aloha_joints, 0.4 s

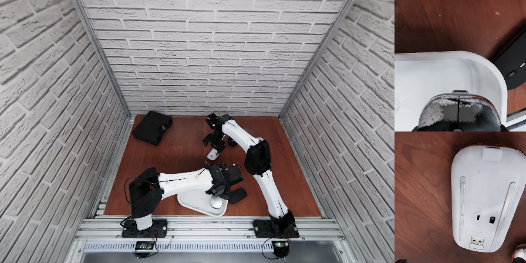R joints 31 143 136 -80 -10 67, 407 -24 68, -7 17 -98, -60 -80 -9, 79. L joints -69 101 77 -53 -5 -51, 144 -38 104, 14 -17 -97, -31 -94 12, 56. Camera -111 83 882, 63 -2 -78, 0 -100 2
[-1.211, 1.757, 1.342, -0.929, -0.083, -0.889, 0.60, 0.548, 2.504, 2.368, -1.394, -0.176, 1.175, 0.86]

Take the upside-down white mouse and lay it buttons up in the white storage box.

[-1.215, 1.768, 1.332, -0.948, -0.094, -0.918, 0.43, 0.550, 2.545, 2.371, -1.439, -0.158, 1.193, 0.86]
